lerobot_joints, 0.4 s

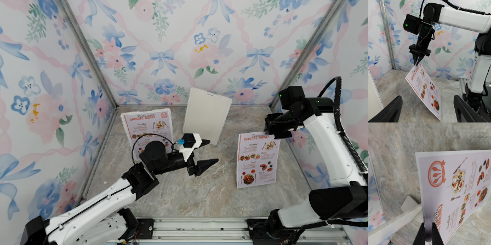R joints 2 92 103 -83 -1 84, 334 -294 257, 31 4 -95, -94 -12 -31, 8. L joints -47 60 44 18 28 -2, 191 -14 344, 26 -97 3, -97 -26 3, 69. Camera -51 74 797, 63 0 -78, 0 -100 0
{"right_j1.pos": 2.2, "right_j2.pos": 91.6, "right_j3.pos": 102.7, "right_j4.pos": -82.9, "right_j5.pos": -1.3, "right_j6.pos": 84.2, "right_grip.pos": 9, "left_j1.pos": -46.7, "left_j2.pos": 59.9, "left_j3.pos": 44.0, "left_j4.pos": 18.2, "left_j5.pos": 27.6, "left_j6.pos": -1.9, "left_grip.pos": 75}

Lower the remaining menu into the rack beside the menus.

{"right_j1.pos": 4.5, "right_j2.pos": 75.7, "right_j3.pos": 96.5, "right_j4.pos": -83.8, "right_j5.pos": -2.0, "right_j6.pos": 86.3, "right_grip.pos": 0, "left_j1.pos": -50.3, "left_j2.pos": 71.3, "left_j3.pos": 41.2, "left_j4.pos": 39.5, "left_j5.pos": 26.2, "left_j6.pos": -4.4, "left_grip.pos": 76}
